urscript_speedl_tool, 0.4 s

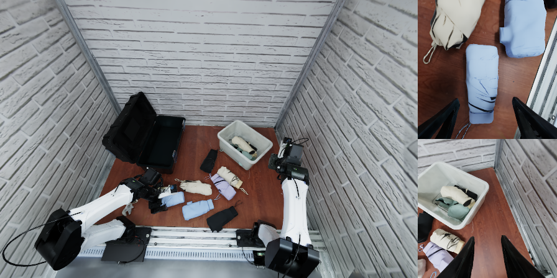R 348 665 410, 20 73 66, 96 -1 -28, 45. L -207 857 278, 36 93 6, 27 -4 -96, 86. Camera 915, 2 78 63, 100 -3 0

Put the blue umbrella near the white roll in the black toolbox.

speedl(in_tool([0.000, 0.000, 0.000, 0.00, 0.00, 0.00]), a=5) # right
rq_move(132) # right
speedl(in_tool([-0.011, -0.002, 0.072, -0.01, 0.01, 0.01]), a=5) # left
rq_move(34) # left
